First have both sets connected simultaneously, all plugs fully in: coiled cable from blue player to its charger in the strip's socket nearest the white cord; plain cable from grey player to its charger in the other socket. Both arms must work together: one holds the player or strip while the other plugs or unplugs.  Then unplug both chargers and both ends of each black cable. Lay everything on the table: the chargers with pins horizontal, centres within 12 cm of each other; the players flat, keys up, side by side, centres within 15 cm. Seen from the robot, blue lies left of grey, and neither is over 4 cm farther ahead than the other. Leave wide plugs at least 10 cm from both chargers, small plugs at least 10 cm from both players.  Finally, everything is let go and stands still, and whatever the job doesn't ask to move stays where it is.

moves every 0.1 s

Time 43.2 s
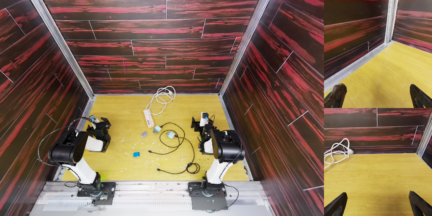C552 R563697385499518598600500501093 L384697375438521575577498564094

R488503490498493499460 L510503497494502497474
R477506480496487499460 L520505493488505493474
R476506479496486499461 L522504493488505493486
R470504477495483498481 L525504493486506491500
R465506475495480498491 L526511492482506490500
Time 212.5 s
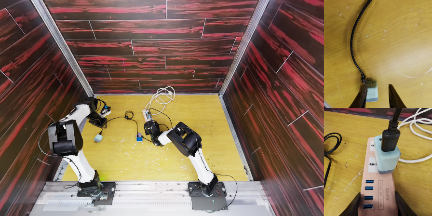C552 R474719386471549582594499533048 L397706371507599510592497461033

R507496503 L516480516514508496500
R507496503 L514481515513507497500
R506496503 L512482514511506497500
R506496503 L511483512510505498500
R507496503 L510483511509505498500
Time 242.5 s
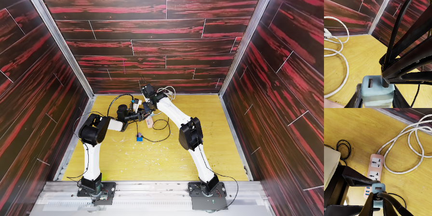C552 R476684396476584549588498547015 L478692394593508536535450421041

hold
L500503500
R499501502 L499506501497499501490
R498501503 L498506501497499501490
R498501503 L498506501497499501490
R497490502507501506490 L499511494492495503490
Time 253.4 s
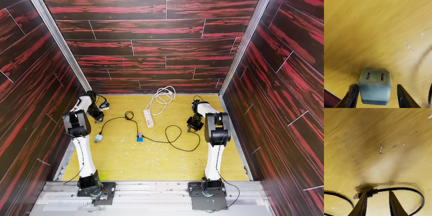C552 R551721370489599488583503444033 L376721395493600500581506441057

R502503489495499500500 L503516483491501498500
R501490489495500500500 L502486490495501499500
R501477488496500500500 L502465492496500499500
R500466489 L509452490
R500455495 L516446489
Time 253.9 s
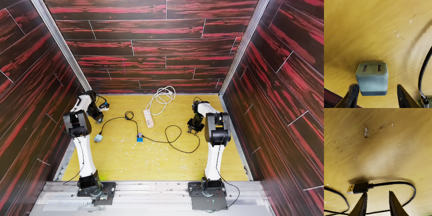C552 R551719364488597479583498444033 L377717391495600493580500440057

R500450500504500500500 L528454479
R500449503506500500500 L535454477
R500454502506500500500 L540456479504500501500
R500464501505500500500 L532464489506499501500
R500473502505500500500 L526471492506498501500
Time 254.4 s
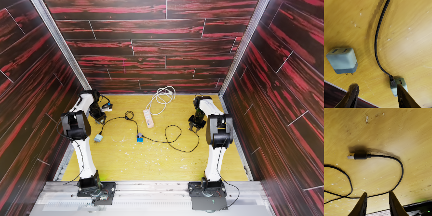C552 R551708363488597478583497444033 L388708382495599489579497439057

R499478504506500500500 L521476492506497501500
R499481507507500500500 L520477493506497501500
R499481508507500500500 L518475497507498501500
R499481509507500500500 L517474501508498501500
R499481509507500500500 L514477502508498501500
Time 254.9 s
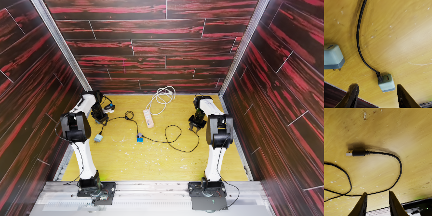C552 R551707363488597478583497444033 L393705377495599488580497440057

R499483508507500500500 L513479501507498501500
R500489504505500500500 L512479501507498501500
R500497502 L512479501508498501500
L512478501508499501500
R500503501 L510479502508499500500
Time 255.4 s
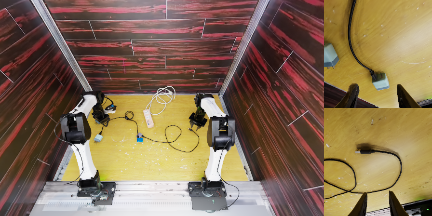C552 R551702364488598484583501444033 L396704375495599487580497440058

R500503501 L508480506508499500500
R500503501 L506483506507498500500
R500503501 L506484506507499500500
R500503501 L506483506507499500500
R500503501 L506484506507499500500
